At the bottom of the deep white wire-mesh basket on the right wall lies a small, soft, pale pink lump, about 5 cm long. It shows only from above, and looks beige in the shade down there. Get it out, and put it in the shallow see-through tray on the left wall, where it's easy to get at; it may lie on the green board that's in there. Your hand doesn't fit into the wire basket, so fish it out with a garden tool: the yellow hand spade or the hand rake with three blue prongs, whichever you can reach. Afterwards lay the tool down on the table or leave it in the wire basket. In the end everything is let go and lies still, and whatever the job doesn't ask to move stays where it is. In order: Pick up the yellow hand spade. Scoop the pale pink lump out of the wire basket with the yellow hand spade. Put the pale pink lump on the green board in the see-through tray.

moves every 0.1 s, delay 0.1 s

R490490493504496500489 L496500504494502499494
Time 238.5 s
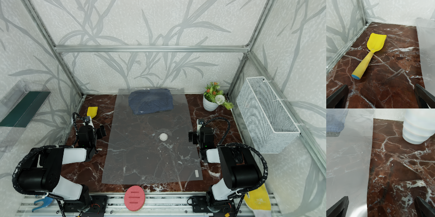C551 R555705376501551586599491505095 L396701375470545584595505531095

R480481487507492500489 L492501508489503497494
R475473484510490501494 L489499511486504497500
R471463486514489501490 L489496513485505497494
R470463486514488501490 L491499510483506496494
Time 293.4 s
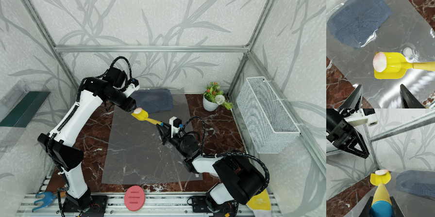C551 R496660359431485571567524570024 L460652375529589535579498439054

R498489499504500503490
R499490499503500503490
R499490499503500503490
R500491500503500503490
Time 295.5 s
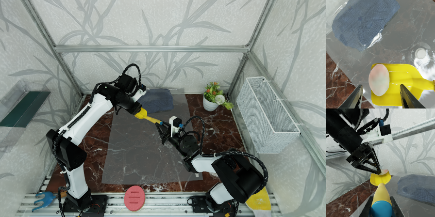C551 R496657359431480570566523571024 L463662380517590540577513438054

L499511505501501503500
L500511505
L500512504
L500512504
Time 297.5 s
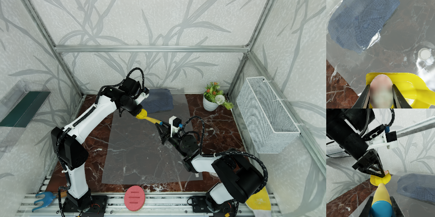C551 R496658359431481570566523571024 L465668381516590540575515436030

R501498499 L496497503501498501492
R501498499 L496498503501498501495
R501498499 L496497503501498501495
L496497503501498501506
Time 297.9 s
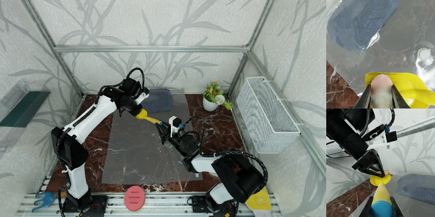C551 R496658359431481570566523571024 L466668381516590540575515436028

L496497503
L496497503
L498498502
L506501497
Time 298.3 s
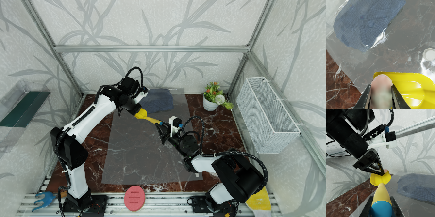C551 R496658359431481570566523571024 L462667383512590542577519439028

L510502494498503497500
L510502494498503497500
L508501495498503497500
L506501496499502498500
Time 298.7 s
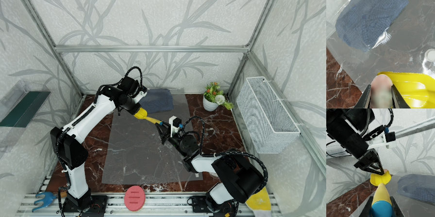C551 R496658359431481570566523571024 L462667383512590542577519439028

L504501497
L503501497
L502501498
hold
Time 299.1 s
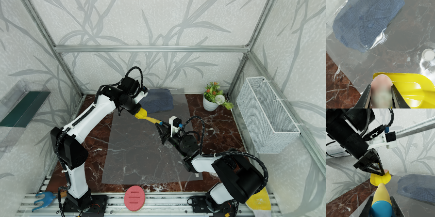C551 R496658359431481570566523571024 L463667383514590542576517438028

hold
hold
hold
hold
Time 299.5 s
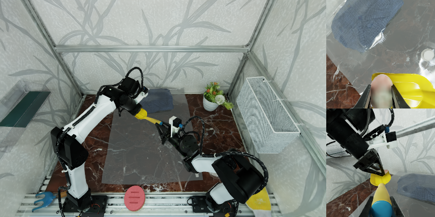C551 R496658359431481570566523571024 L464668382514590541576517437028

L499498500
L499498500
R500498500500500501506 L497485496
L496472493
L492460489501499500500
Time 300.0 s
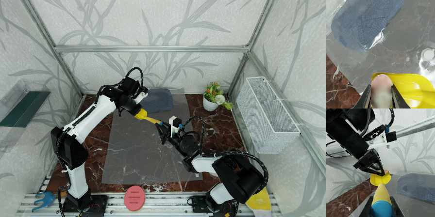C551 R496658358431481570566523571024 L464667382514590541576517437028

L489453488502498499500
R513510505496504497500 L481462486502496499500
R527515509494507495500 L473469484502494499500
R536520510492509493500 L470472483503493498500
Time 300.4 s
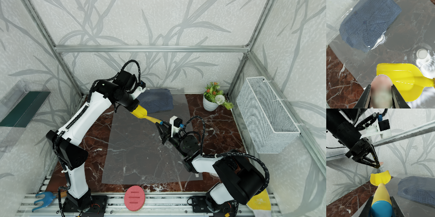C551 R496656358432478570566523572024 L463657380515589543576517438028

R539525511490510491500 L462470484505491496500
R537530510489509490500 L457470486507489495500
R536535510488509489500 L455471487508488495500
R536536510487509489500 L457471490510488494500
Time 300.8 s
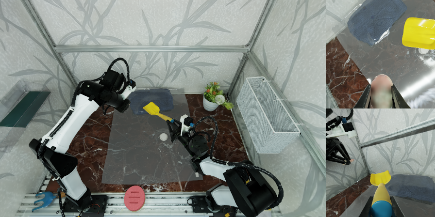C551 R512656362442483579576523561024 L452649374514587546581517444028

R535536509487509489500 L459471492511488494500
R535534508487508489500 L459472492512488494500
R523531505488505491500 L471477496510491495500
R523532505488505491500 L471476496510491495500
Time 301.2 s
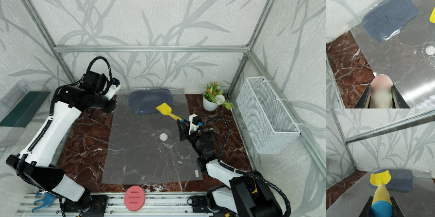C551 R524661365451492587585521549024 L439643369512583554588517455028

R526533505488505491500 L469476497510490495500
R534533507487507491500 L461476494510488494500
R526529504489506493500 L470478495509491495500
R523528503489505493500 L471475494510492494500
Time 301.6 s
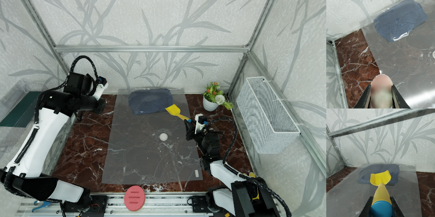C551 R535665368460500591590518540024 L428639367508579561593517466028

R525528504489505493500 L470475494510492494500
R533529506488507492500 L462476492510490494500
R526525505490505494500 L472478494509493496500
R524523504491504494500 L474477493510494496500
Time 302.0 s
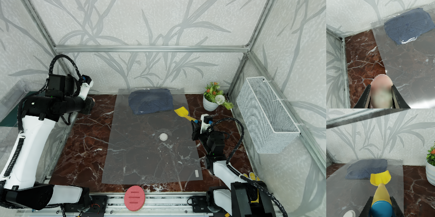C551 R544670369468508594594516530024 L418634364505574567596514477028

R526521506491505494500 L472476493510494495500
R534523508490507493500 L463475492511491495500
R524520508491505494500 L473477494510494497500
R524519508491504494500 L475477493510495497500
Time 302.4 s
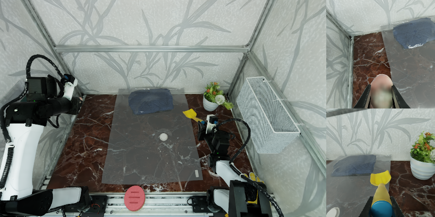C551 R554674371477514596597512521024 L407629361501569572599510489028

R526519509491505494500 L473476493510495497500
R535520510490507494500 L464475492511493496500
R526518508491505495500 L475477494510496498500
R523519507491505496500 L476474493511497498500
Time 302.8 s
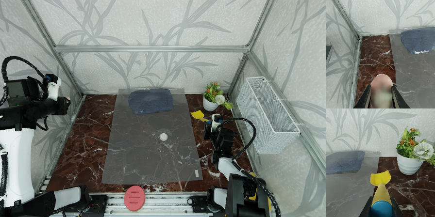C551 R563676372485519597599508514024 L398626358497566575600507498028

R523520508491505495500 L474472493511496498500
R530523509491507495500 L464469490512493498500
R524519507492505496500 L476470493511496500500
R519519505493504497500 L477472494509497500500
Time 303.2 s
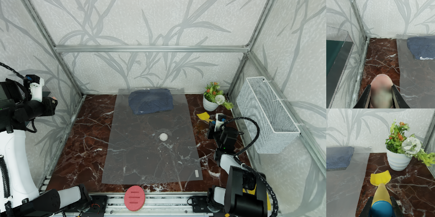C551 R571680374492525597600504507024 L388622355492562578600502508028

R515519505494503497500 L473475495508496500500
R516521505494503497500 L463477493506493499500
R513523502494503497500 L459486494502491499500
R510521500494502498500 L460493496498492498500
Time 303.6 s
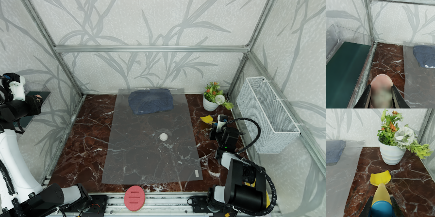C551 R576686375498531595600502502024 L376616352485557581598499519028

R506520498494501498500 L461497496496492499500
R504525492491500499500 L460499495494491499500
R503531487488500499500 L459501494493490499500
R502536483485500500500 L459502493492490499500
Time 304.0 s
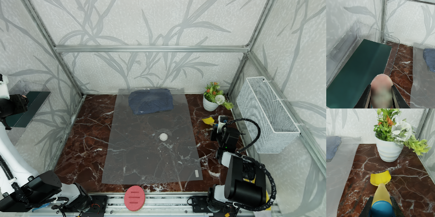C551 R578689375500533594600500501024 L364616351478560577596497529028

R500548476479500501500 L472502494494493500500
R499559470474500502500 L485502495496496500500
R498560470473500503500 L496500495
R498567467470501503500 L497496496
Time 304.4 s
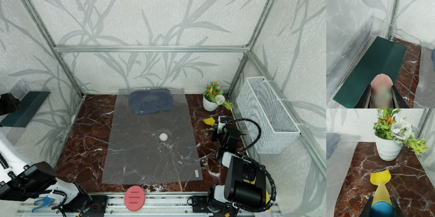C551 R579690374500535594600497501024 L355618350475566571593496537028

R497570466469501504500 L496494497500499503500
R496568467470501504500 L496494497501499503500
R496564469472501504500 L496494498501500503500
R496560470474501504500 L496497499
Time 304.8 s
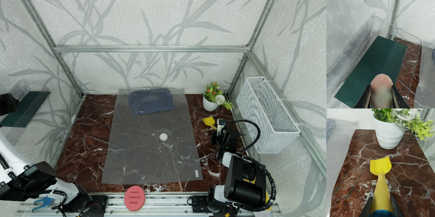C551 R579697371500546589600496502025 L355617349474566570593497538028

R496555471476501504500 L498497500
R496549474478501503500 L499498501
R496546474479501503500 L499499502
R496547474478501503500 L499499502
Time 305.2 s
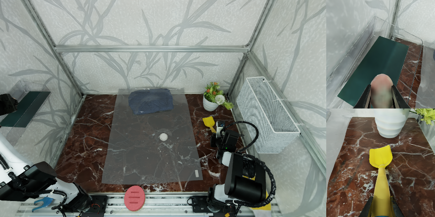C551 R579703369501553585600497501024 L354617349473566570593498538028

R496547474478501503500
R496546474479501503500
R497542475480501503500
R496539476481501504500
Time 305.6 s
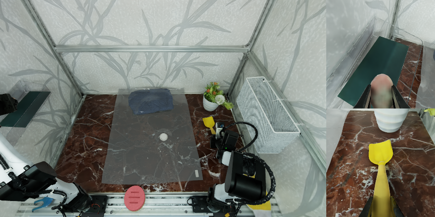C551 R579705368501556583600497501024 L354616349473566570593499537028

R496537477482501504500
R495536478483500504500
R495535478483500504500
R495534478483500504500
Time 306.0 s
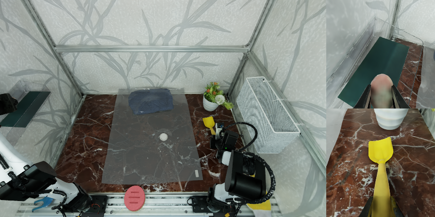C551 R579707368501558581600497501024 L354617349473565570593499537028

R495530479485500503500
R496521484489500503500
R496514488492500503500
R497510491494500502500
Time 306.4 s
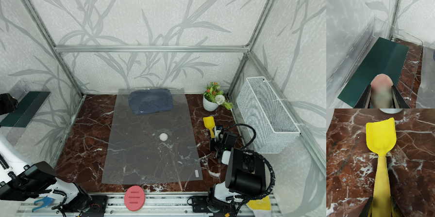C551 R579713365501566575600498501024 L354616349473565571593498537028

R497507493496500502500
R498503496
R499501498
hold
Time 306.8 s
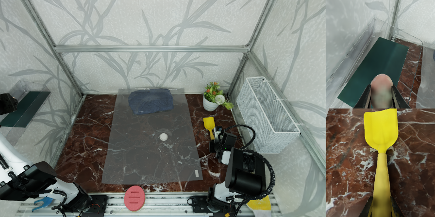C551 R578715363500569573600499501024 L354616349473565571593498537028

hold
hold
hold
L499503499498500499500
L498506499497500499500
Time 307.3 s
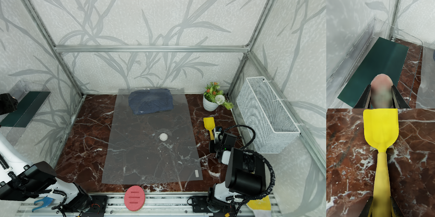C551 R578715363500569572600500501024 L354616349473565571593498537028

L498508499496500498500
L498512498494500497500
L497513497494500497500
L498513496494500498500
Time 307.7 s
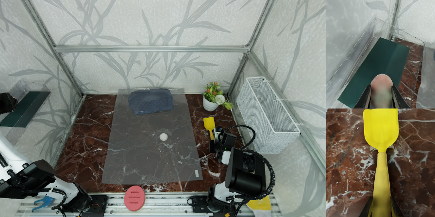C551 R578715363500570572600500501024 L352617350473566570593498537028

L498514495493500498500
L498514495492500497500
L498514496492500497500
L497515495492500497500
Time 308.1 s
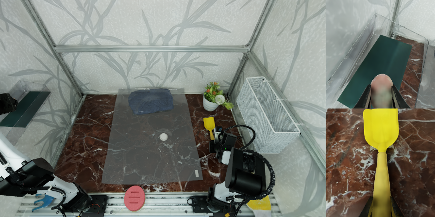C551 R578715363500570572600500501024 L352619350475569568593498536028

L498516494492500497500
L498514493493499498500
L498514494493499498500
L497515494492499498500
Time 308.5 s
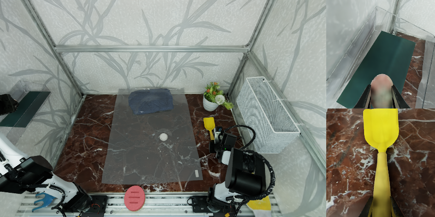C551 R578715362500570572600500501024 L351621350477572565593497536028

L497515495492500498500
L497516495492500498500
L498516494492500498500
L499514493492499498500
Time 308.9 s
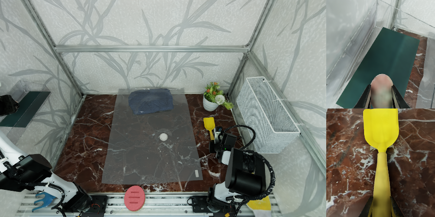C551 R578715362500570572600500501024 L350624350478575562593498536028

L499515493492499498500
L499515494492499497500
L500515494493500497500
L501515495493500498500
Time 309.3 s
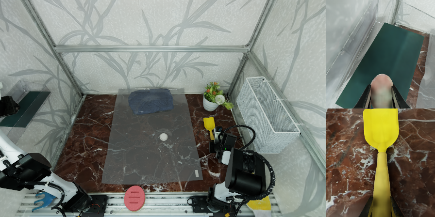C551 R578715362500570572600500501024 L349626350479578559593498536028

L502516494493500498500
L502517494492500498500
L502518494492500497500
L503518495492500497500
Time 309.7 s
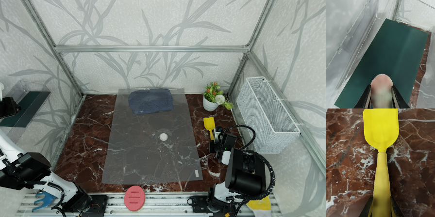C551 R578715362500570572600500501024 L348628350479579558593498536028

L503519496492500497500
L503521496492500497500
L503522496493500497500
L503520496493500497500
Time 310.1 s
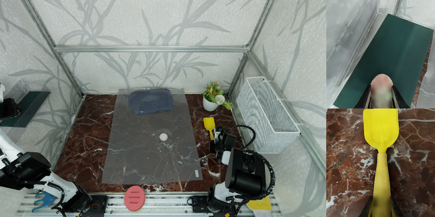C551 R578715362500570572600500501024 L348631349480581555593498537028

L503515496495500499500
L503511496496500500500
L504512496496500500500
L500500500500500500500
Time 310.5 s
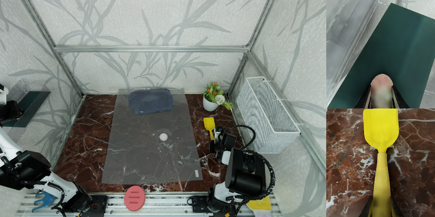C551 R578716362500570572600500501024 L347634349481583553593497537028

L500500500
hold
L503503500
L503505500
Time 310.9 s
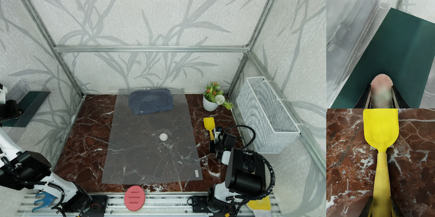C551 R578716362500570572600500501024 L347633350480582554593498537028

L503505500
L504504500
L504503499
L503502498
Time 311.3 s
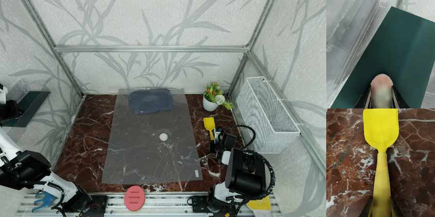C551 R578716362500570572600500501024 L347634350480582553593498537028

L502502498
hold
hold
hold
